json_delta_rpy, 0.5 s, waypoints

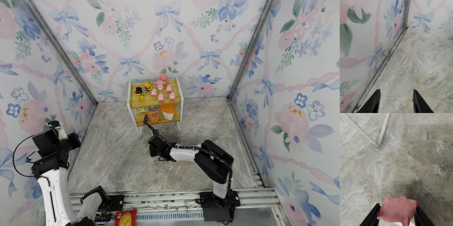R 286 47 54, 48 43 -76, 33 -90 -29, 44. L 253 432 281, 74 34 -58, 42 -91 1, 48. Camera -100 -71 892, 62 1 -78, -3 -100 -3

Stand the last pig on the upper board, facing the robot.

{"right": {"position": {"x": -30.3, "y": -1.6, "z": 0.1}, "rotation": {"roll": -2.7, "pitch": 22.3, "yaw": -16.0}, "grip": 0.44}, "left": {"position": {"x": 0.2, "y": 0.0, "z": 0.2}}}
